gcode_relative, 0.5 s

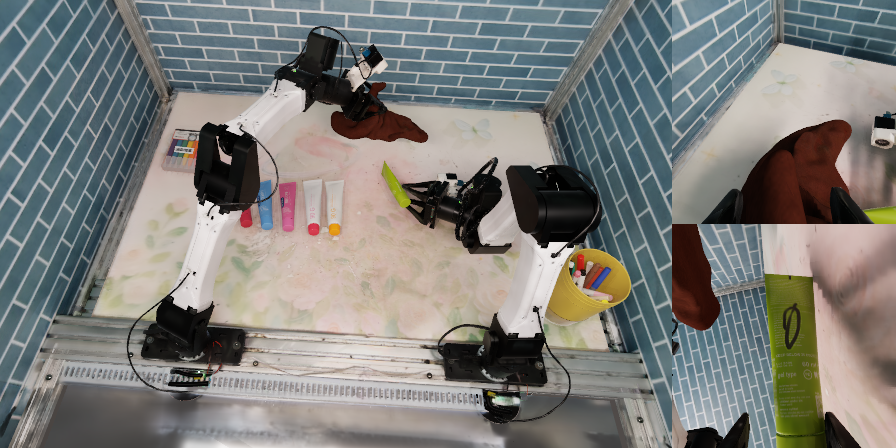R 372 -133 59, 44 88 -19, -25 -8 -96, 45. L 542 -48 190, 29 -84 -45, -94 -34 3, 52. Camera -180 18 830, 51 2 -86, 6 -100 2

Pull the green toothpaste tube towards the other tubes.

T1 G91 G1 X0.2 Y0.5 Z0.7 A-2.7 B-2.0 C1.1 S45.6
T2 G91 G1 X0.0 Y0.3 Z-0.6 A0.0 B0.0 C0.0 S31.5
